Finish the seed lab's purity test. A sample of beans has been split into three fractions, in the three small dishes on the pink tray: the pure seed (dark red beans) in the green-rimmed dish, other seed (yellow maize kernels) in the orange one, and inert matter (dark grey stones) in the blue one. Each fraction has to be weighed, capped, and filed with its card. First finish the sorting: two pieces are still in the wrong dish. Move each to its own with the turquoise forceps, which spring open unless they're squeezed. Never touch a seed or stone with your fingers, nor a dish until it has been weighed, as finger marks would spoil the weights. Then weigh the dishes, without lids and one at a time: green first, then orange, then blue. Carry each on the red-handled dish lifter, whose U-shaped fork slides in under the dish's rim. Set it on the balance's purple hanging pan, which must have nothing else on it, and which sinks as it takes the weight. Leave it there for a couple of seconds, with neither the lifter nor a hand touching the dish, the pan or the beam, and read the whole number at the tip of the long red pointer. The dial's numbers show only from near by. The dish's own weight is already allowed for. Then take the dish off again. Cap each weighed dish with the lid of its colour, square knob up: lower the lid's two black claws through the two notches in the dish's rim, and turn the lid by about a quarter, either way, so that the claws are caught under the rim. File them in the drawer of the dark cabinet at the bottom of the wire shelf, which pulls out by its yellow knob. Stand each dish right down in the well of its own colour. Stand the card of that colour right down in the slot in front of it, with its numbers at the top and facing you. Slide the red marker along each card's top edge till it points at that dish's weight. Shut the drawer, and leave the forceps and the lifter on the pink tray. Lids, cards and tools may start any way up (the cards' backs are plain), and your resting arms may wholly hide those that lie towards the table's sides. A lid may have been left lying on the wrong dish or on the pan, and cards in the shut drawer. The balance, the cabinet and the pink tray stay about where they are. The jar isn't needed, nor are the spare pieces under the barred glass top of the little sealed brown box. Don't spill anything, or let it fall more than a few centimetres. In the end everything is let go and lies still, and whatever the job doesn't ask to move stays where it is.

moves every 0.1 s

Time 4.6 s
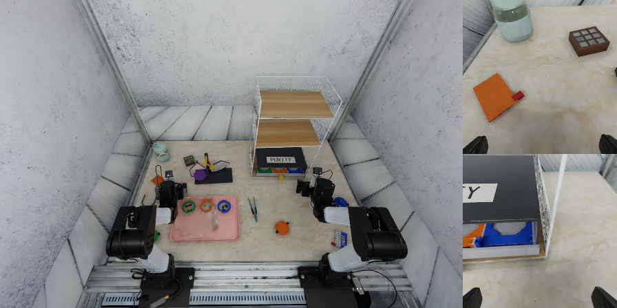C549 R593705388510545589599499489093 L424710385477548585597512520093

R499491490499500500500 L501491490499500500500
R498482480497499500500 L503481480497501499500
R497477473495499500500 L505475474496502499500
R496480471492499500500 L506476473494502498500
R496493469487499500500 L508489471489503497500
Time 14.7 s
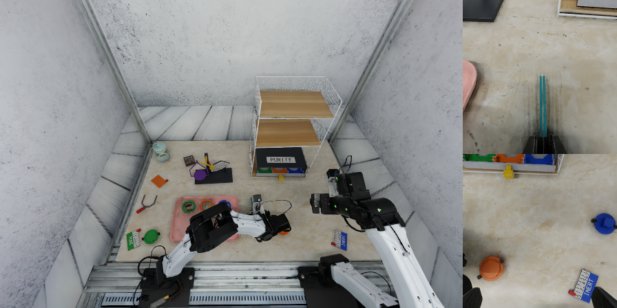C549 R584667340501584555600499500093 L525723359487557581599503514010

L501502499
L500502499
L500502499
L500502499
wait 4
L500496499
L499491499
L498477498497500499500
L495462497495499498500
L488450493488497495500
L481438491484494492500
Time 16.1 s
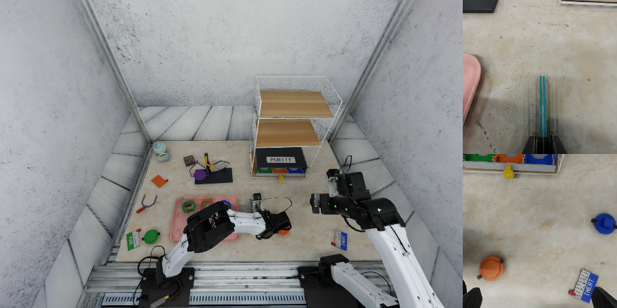C549 R584667340501584555600499500093 L524720356487566574599504514010

L471433489478490488500
L463436484474488488500
L450448475467487489500
L442457466462486490500
L438478462463486492500
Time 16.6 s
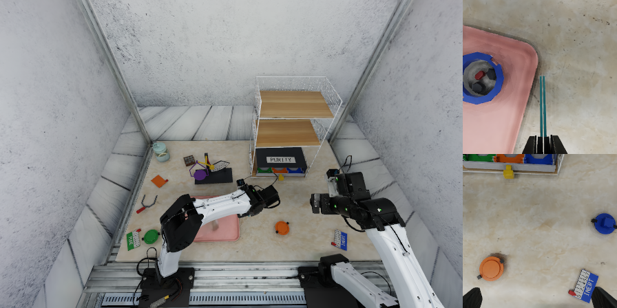C549 R584667340501584555600499500093 L510703351490591540595498530010

L440494460466487493500
L459500468478492496500
L476498478488497498500
L492489491497499498500
L495486496
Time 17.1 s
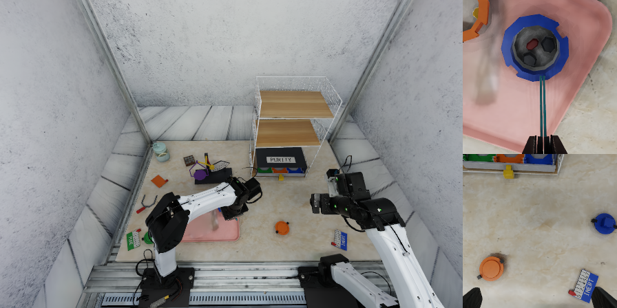C549 R584667340501584555600499500093 L499706343491599513592503540010

L494486498
L493485499504500500500
L493487500504500500500
L494491501503500501500
L495497501503500502500
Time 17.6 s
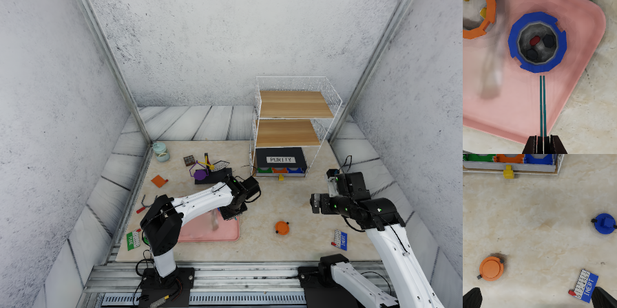C549 R584667340501584555600499500093 L498702342493599514592501540010

L496500502502500503500
L498501502
L500500502
hold
hold
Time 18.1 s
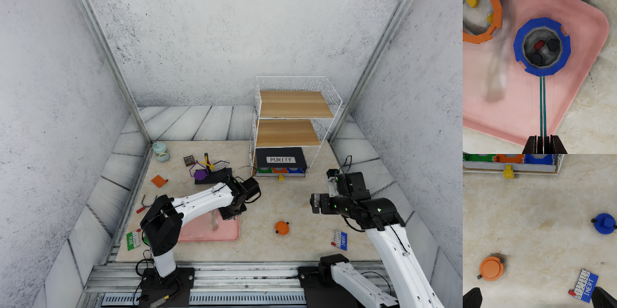C549 R584667340501584555600499500093 L497702342491598516592502539010

hold
L498494503498506500500
L495487506495512501500
L493485509493519501500
L493486511491523501500
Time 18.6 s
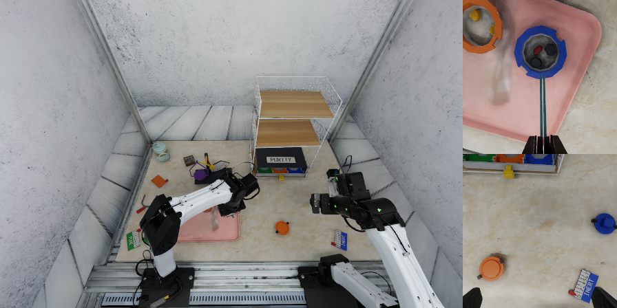C549 R584667340501584555600499500093 L495699344491599515595504530010

L492493508490526501500
L492498505488527502500
L493500504488528501500
L494500505488529500500
L495499505488529499500
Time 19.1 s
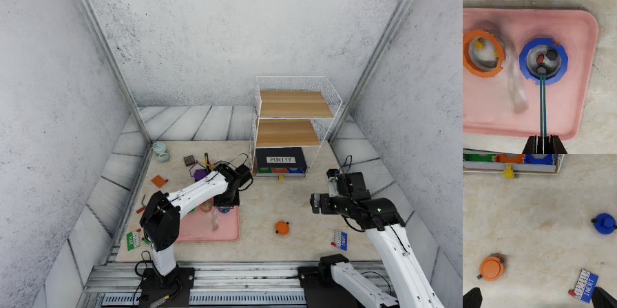C549 R584667340501584555600499500093 L490696348491599507600509501010

L496499505488529499500
L496499506488529498500
L495500506488529497500
L493500507488528497500
L493500508488528496500
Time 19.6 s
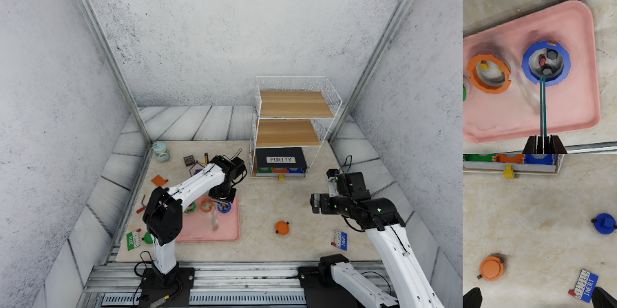C549 R584667340501584555600499500093 L487695352492600498595507469010

L494507507489525496500
L496513505490521496500
L499513502492515496500
L502515500494510496500
L504515499496506496500
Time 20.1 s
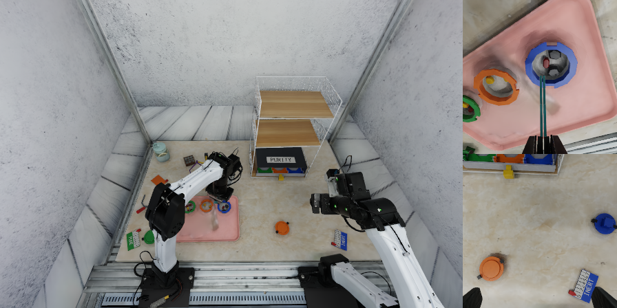C549 R584667340501584555600499500093 L484698354491599492587504451010

L504517499497503497500
L505516500497502497500
L506515501498501496500
L506513501498501496500
L505514501497501497500
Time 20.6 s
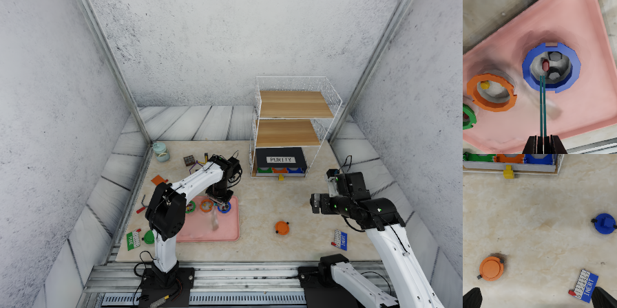C549 R584667340501584555600499500093 L483701353491599492586504450010

L505514501498501497500
L505513501497501497500
L505512500497501497507
L505509501497501497507
L505508500497501497500
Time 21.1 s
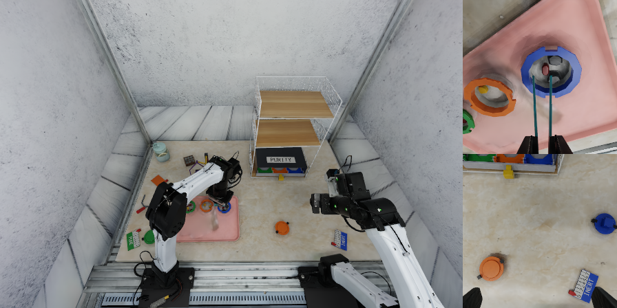C549 R584667340501584555600499500093 L484703354491599492586504449017

L504508499497501497500
L504508499497500497500
L503507499497500497500
L502504500
L502501500
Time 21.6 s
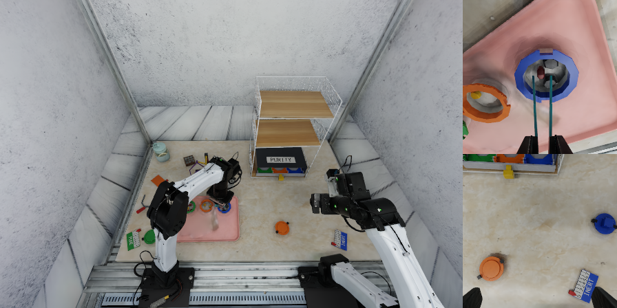C549 R584667340501584555600499500093 L484705353494599490586500449017

hold
hold
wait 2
L498499501501500500500
L497499502502500500500
L497499502
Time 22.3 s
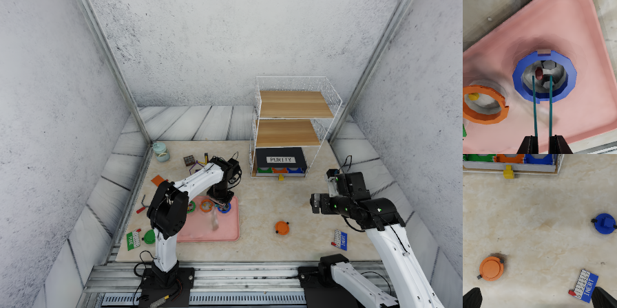C549 R584667340501584555600499500093 L485705353494599489586499449017

L497498502
L497497502
L498497501
L498499501
L498501501
L498503501
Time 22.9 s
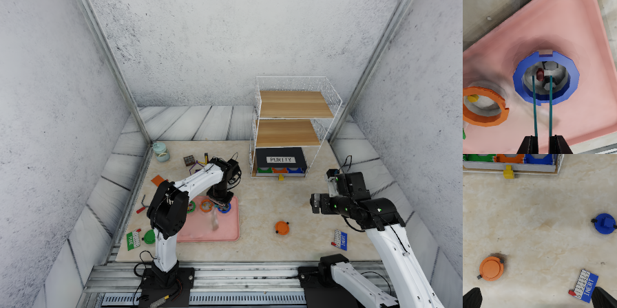C549 R584667340501584555600499500093 L484706353494599489586499449017

L499504501
L499504502
L499504502
L499501502
L499500502
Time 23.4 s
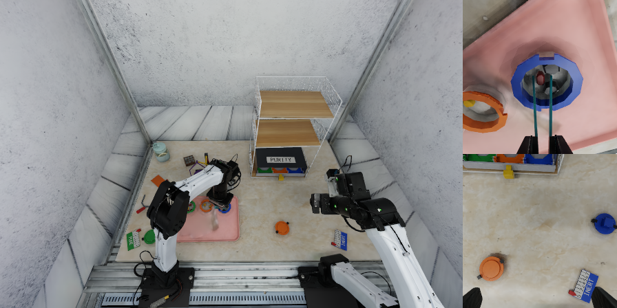C549 R584667340501584555600499500093 L484708353495599489586499449017

L499499502
L499498502
L499499502
L499499502
L499498502
L500498502
L500498502
L500498501
L500498501
L499498501
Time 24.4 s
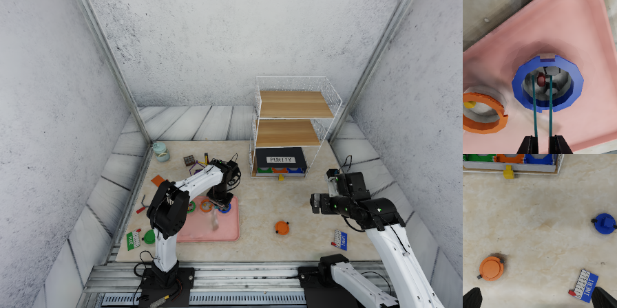C549 R584667340501584555600499500093 L484708354495599490586499449017

L499498501
L499498500
L499498499
L500498499
hold
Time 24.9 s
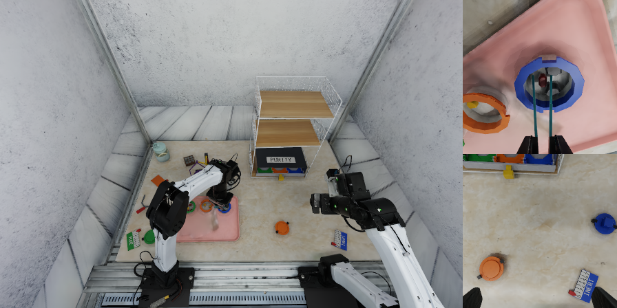C549 R584667340501584555600499500093 L484708354495599491586500449017

hold
hold
L500500499499500500493
L500500499499500500493
hold
hold
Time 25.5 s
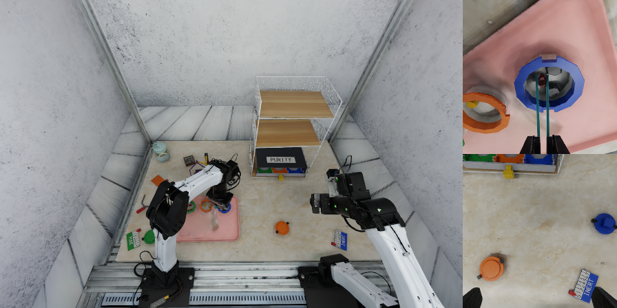C549 R584667340501584555600499500093 L484708354495599491586500449014

hold
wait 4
L501500501500500499507
L501496501
L501492501
L501487501
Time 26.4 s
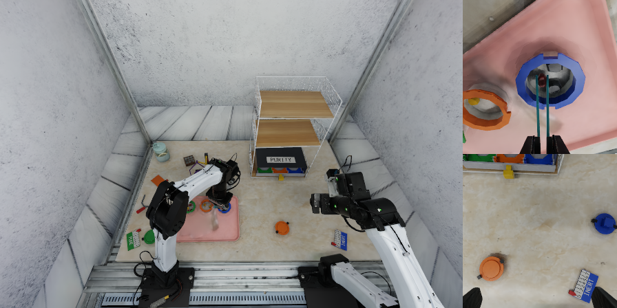C549 R584667340501584555600499500093 L484707354494599490586500449014

L501484500
L501480499
L501476498
L501481498
L500488497
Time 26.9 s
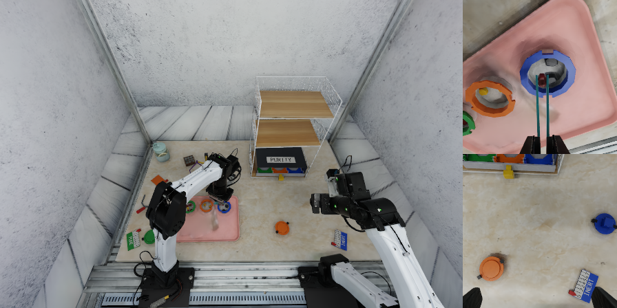C549 R584667340501584555600499500093 L484701355495599491586500449014

L499494496
L500496497
L501496498
L502496499
L502496499
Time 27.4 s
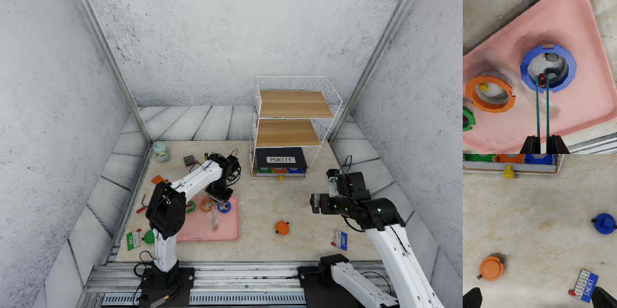C549 R584667340501584555600499500093 L484700354494599490586500449014

L502497500
L501498500
hold
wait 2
L491490501501502500500
L481479501501504500500
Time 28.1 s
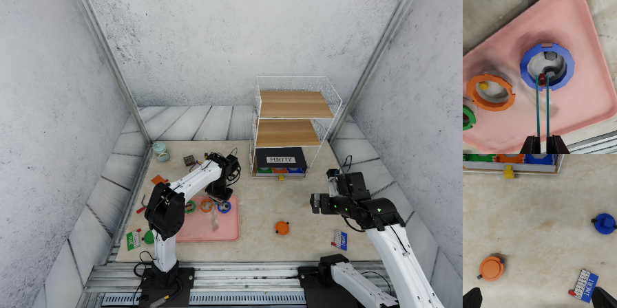C549 R584667340501584555600499500093 L483698354495599490586499449014

L467479501500507501500
L457485502500510501500
L466495499498510502500
L464504497497513504500
L460509497497515504500
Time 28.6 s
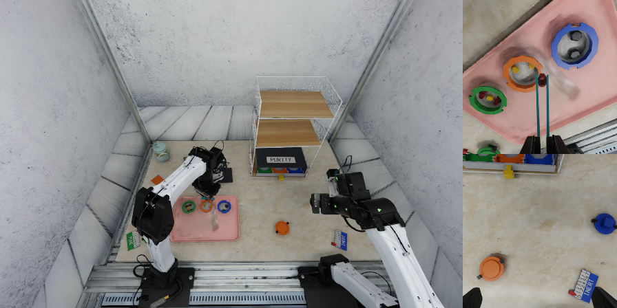C549 R584667340501584555600499500093 L471691355497600492582498442014

L467510496497513504500
L462508500499513504500
L461508502499515503500
L468509500499513503500
L467510502499512503500
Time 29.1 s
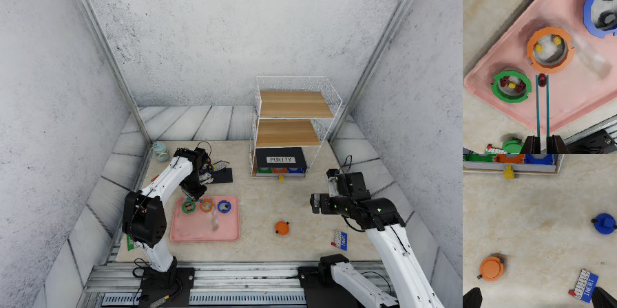C549 R584667340501584555600499500093 L457692355495599491575498434014

L471511502500513503500
L472513501499512502500
L477511502499509502500
L483514502500508502500
L488516501500507502500
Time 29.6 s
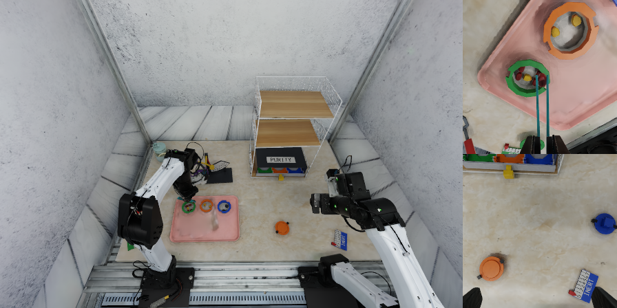C549 R584667340501584555600499500093 L449694356494599491568498427014

L489518500499506502500
L489516502500504502500
L490515502500503502500
L491516501500503502500
L491515501499503502500
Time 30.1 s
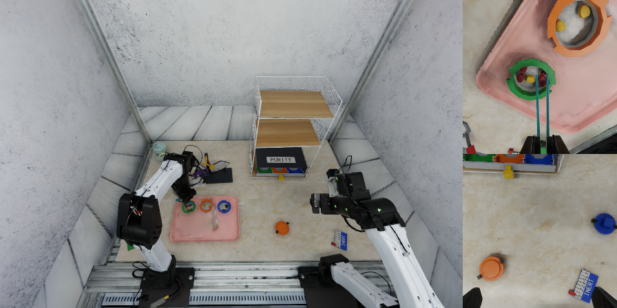C549 R584667340501584555600499500093 L446698356493599491565497424014

L491515501500503502500
L493512501500502502500
L494511500
L496508500
L496507499
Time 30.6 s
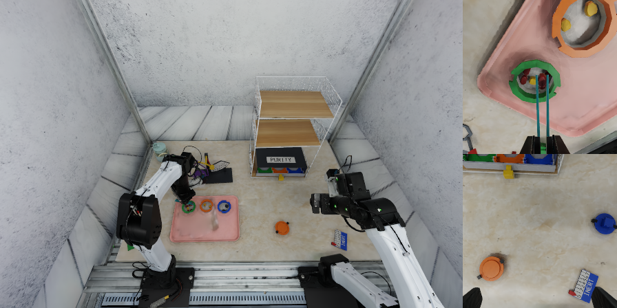C549 R584667340501584555600499500093 L445700356493599492564498423014

L496507499
L496507498
L496506499
L497504499
L498503500
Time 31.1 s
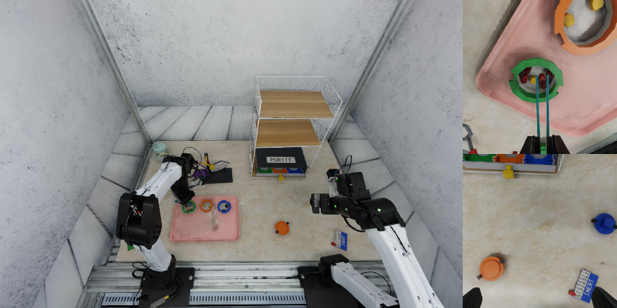C549 R584667340501584555600499500093 L444701356492599492564499423014

L500502500
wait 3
L498503500
L496505500
L496505500
L497507500
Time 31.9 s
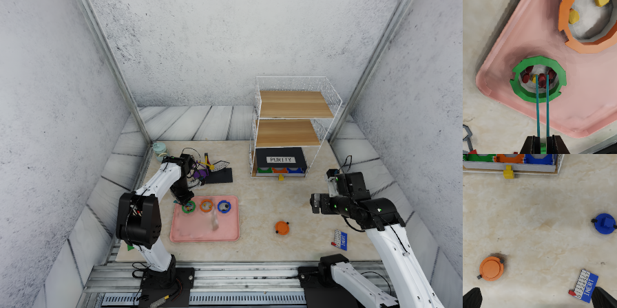C549 R584667340501584555600499500093 L443702356492599492564499423014

L499508501
L500508500
L500507501
L500506501
L500505501
